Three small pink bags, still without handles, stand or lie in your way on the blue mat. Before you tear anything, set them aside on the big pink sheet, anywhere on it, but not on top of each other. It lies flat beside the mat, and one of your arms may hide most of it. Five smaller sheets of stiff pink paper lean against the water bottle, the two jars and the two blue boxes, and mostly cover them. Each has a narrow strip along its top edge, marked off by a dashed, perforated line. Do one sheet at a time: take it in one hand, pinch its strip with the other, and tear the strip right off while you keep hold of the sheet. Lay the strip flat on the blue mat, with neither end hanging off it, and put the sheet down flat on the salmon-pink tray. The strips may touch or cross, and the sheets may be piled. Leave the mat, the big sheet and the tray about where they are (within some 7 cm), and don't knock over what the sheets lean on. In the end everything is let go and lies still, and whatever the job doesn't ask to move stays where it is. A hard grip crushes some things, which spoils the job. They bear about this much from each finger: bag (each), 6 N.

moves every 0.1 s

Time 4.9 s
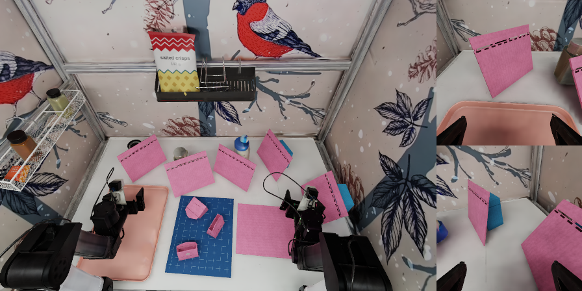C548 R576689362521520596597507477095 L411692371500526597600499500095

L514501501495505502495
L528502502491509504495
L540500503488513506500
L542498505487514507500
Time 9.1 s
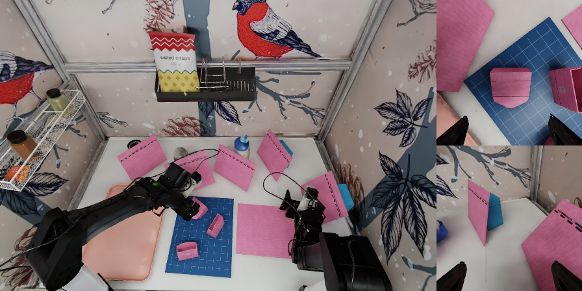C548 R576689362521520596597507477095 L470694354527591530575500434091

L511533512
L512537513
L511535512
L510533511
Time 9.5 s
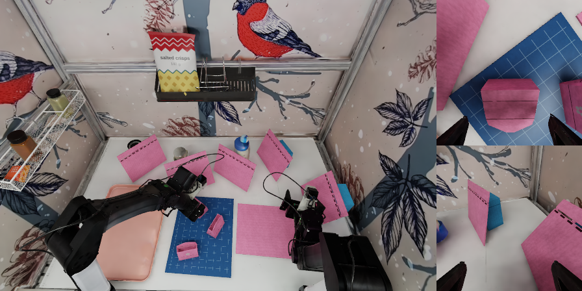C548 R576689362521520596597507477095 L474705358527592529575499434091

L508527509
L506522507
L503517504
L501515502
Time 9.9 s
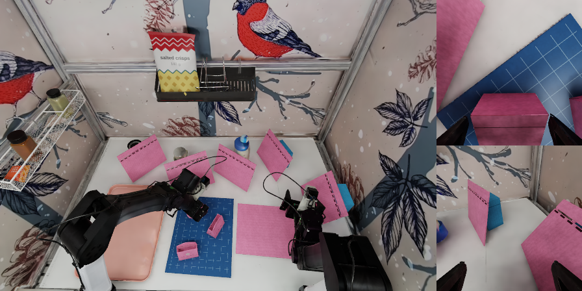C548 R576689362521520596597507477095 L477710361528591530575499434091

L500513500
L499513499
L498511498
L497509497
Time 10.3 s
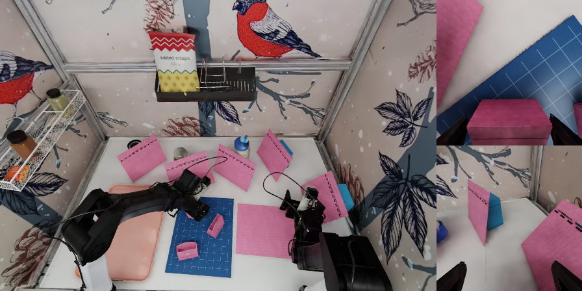C548 R576689362521520596597507477095 L478712362528591531575499434091

L496508496
L496507496
L496507496
L496508496
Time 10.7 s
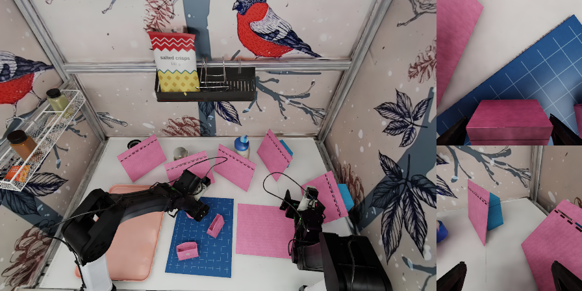C548 R576689362521520596597507477095 L477713362528591531575499434091

L496506496499500502478
L498504498500500501478
L499502500500500501488
hold
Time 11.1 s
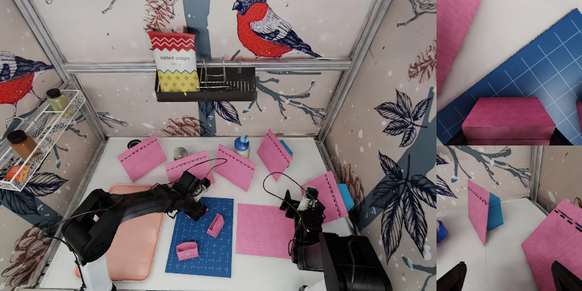C548 R576689362521520596597507477095 L477713361528591531575499434070

L499502499
L499501499
L499497499
L499493499
L499483499
L499474499
L499463500
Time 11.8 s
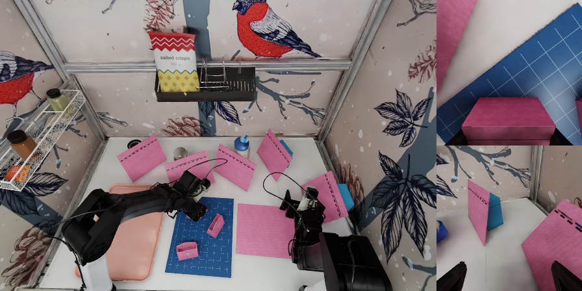C548 R576689362521520596597507477095 L476713360526592528575499434070

L500453502
L501456504503500498500
L501465504504500498500
L500477502503500498500
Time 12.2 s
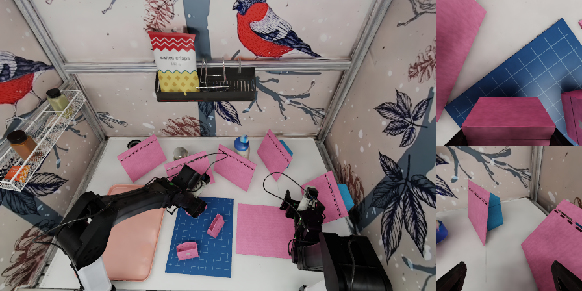C548 R576689362521520596597507477095 L476706360526592528575499434070

L500482502
L501482503503500498500
L501482504503500498500
L502482504503500498500
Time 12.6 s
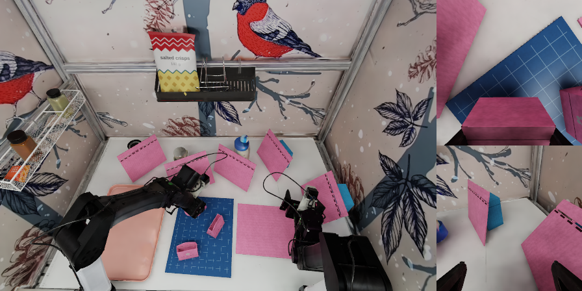C548 R576689362521520596597507477095 L476704360526592528575499434070

L503486505503500498500
L502492504
L500498502
hold
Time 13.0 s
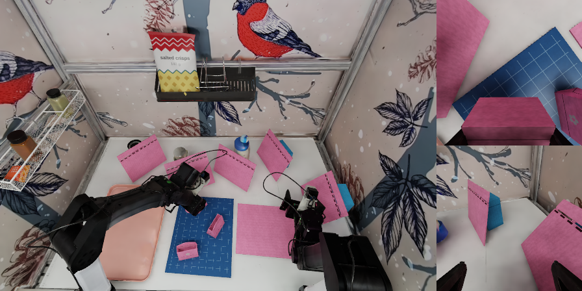C548 R576689362521520596597507477095 L477701361528591530575499434070

hold
L508490501500505502500
L517479501500510504500
L525471501501515505500
L528476497500517508500
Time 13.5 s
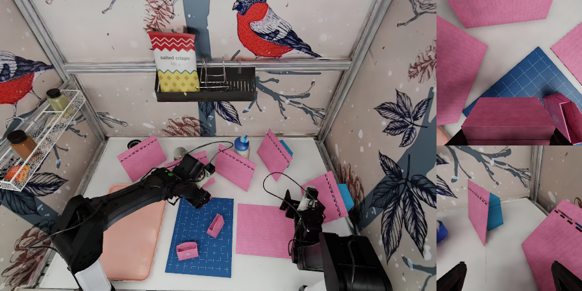C548 R576689362521520596597507477095 L484689363531589533569502428070

L525490490496518511500
L522497487494518513500
L523500484494518513500
L525500482494517512500
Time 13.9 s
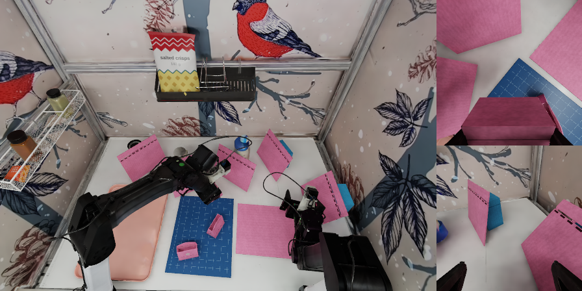C548 R576689362521520596597507477095 L494681362531591529555507417070

L528506478494516511500
L529513475494514511500
L528522472493511510500
L527528471493509508500
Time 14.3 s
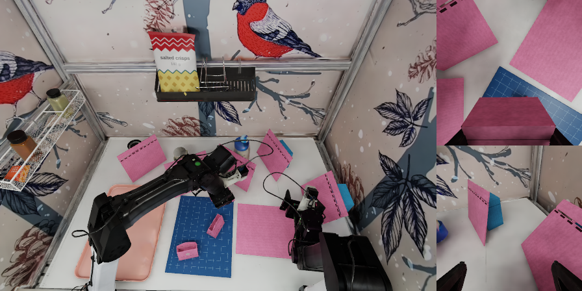C548 R576689362521520596597507477095 L505679355530593523542508410070

L526531472494507506500
L526532474494505505500
L528532475495503502500
L530532476496502500500
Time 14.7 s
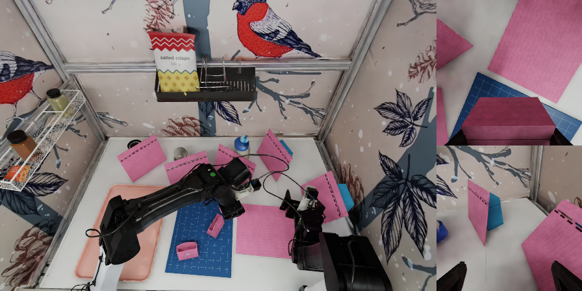C548 R576689362521520596597507477095 L514684346529594518535507406070

L530534476496501499500
L529539475496501498500
L526546475496500498500
L525550475496500497500
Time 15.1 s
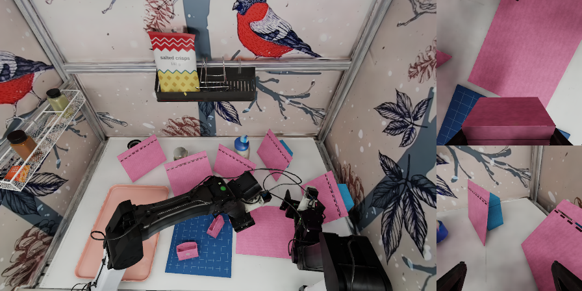C548 R576689362521520596597507477095 L522689338533593516532505405070

L525550477496500496500
L526549478497499495500
L524550481497499496500
L521550483497499496500
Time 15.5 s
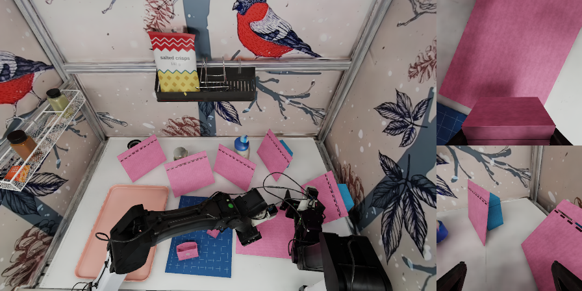C548 R576689362521520596597507477095 L528699331537592515531503405070

L515547489497499498500
L510543492497499499500
L507537495497499499500
L504533495
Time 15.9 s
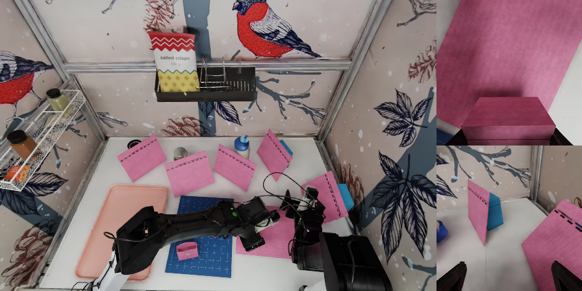C548 R576689362521520596597507477095 L531706330540590516532502405070

L501531494497500501500
L500530493497500502500
L498528493496500502521
L497527493496500503521
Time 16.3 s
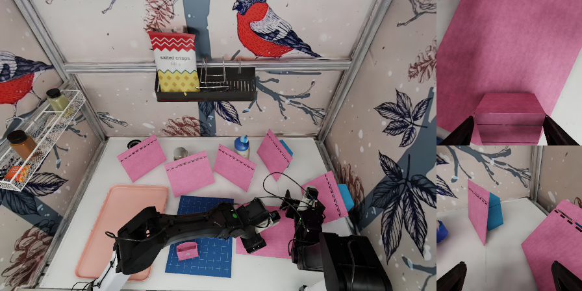C548 R576689362521520596597507477095 L532707330541590516532502405084

L497526493496500503512
L497526493496500503500
L496526493496500503500
L495523493496501504500
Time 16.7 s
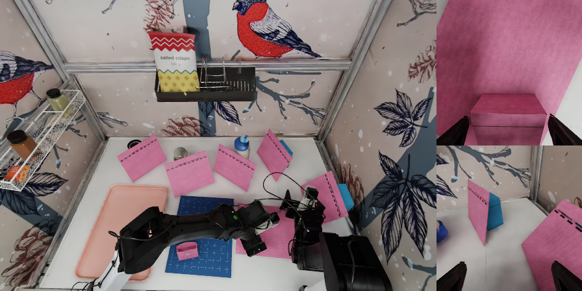C548 R576689362521520596597507477095 L532712329540591515532501405090

L492501492497501502500
L490478493
L484462495
L481449498
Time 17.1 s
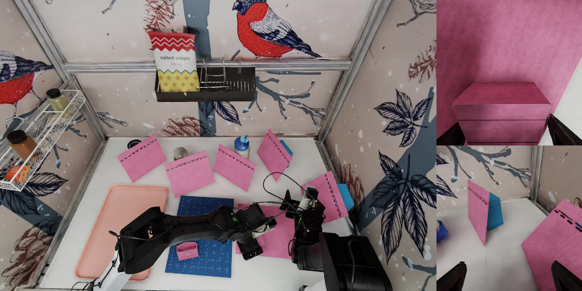C548 R576689362521520596597507477095 L528713327536593511532499405090

L478443508502499496500
L474449516502499496500
L467460523501499497500
L464466528500499498500
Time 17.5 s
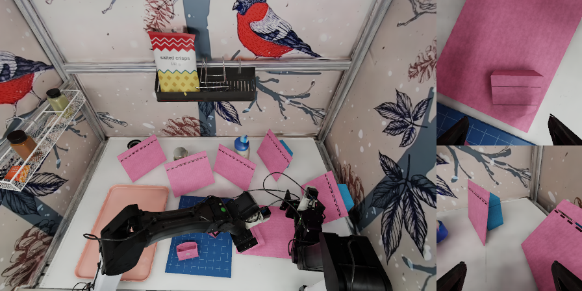C548 R576689362521520596597507477095 L522701331540591512534498406090

L464468528500499498460
L466467525501500496460
R486500500495495497495 L466467522500500494471
R471499500490489493495 L464469521500500493491
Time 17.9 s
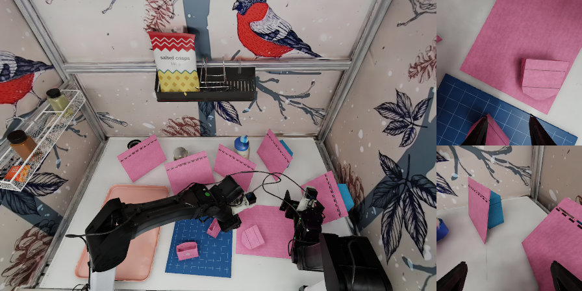C548 R574690362519523595598506479092 L512696340541590512538495407045

R460497500486485490500 L463471522499499491495
R458497501484484488500 L463474521499499490500
R459506498480484487500 L464476520499498488500
R460514495477484486500 L466477519499498486500
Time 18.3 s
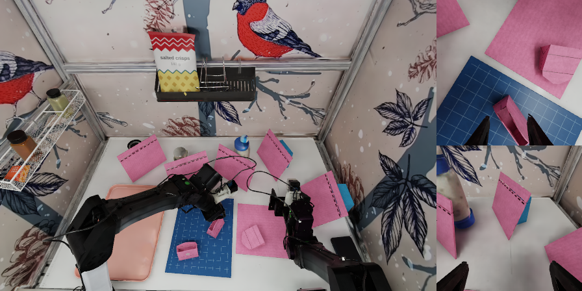C548 R559685363504532595600496497091 L499693347546588510543488410043

R462514492476485486500 L467478519499498484500
R463511491477485485500 L468479519499498482500
R464507490478485485500 L468480518500498481500
R465505489479485485500 L469480517500497481500
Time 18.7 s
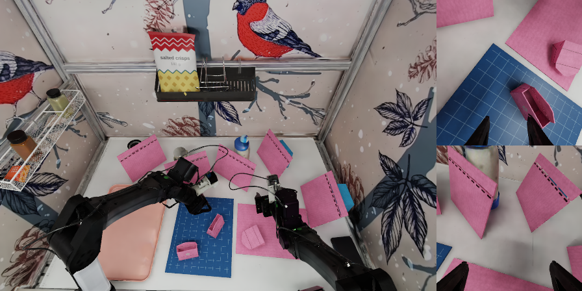C548 R545686363491550586597486518091 L486694353556582509548476416043

R466504487479486485500 L470480517501497481500
R466504486479486484500 L470479517502497481500
R467506483478486484500 L469479517502498481500
R469505481478486483500 L468479517502498481500
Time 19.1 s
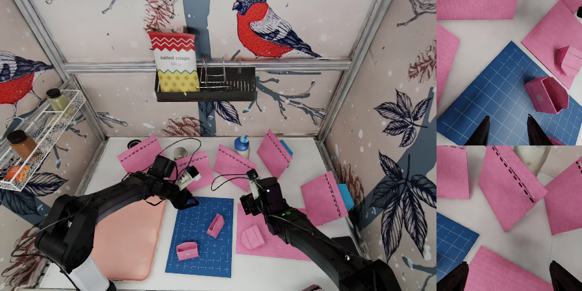C548 R530684361484566574591480537091 L474694359566574510551465422043

R471502477479486484500 L468479517503498481500
R473499474479486483500 L468480515503497481500
R475500471478486483500 L468482514503497482500
R476502470477487483500 L468483514503497482500
